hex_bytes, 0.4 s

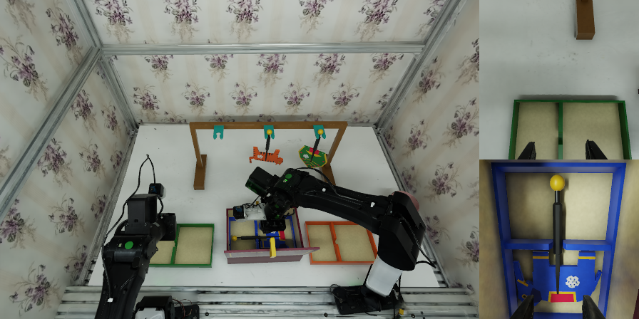R 78 777 340, -18 98 -1, -3 1 100, 39. L -221 711 327, -1 78 63, 100 0 1, 38. Camera 891, 0 79 61, 100 0 0

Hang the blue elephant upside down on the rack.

9277E5A1D7C78C67C199B8008008008008008009B1
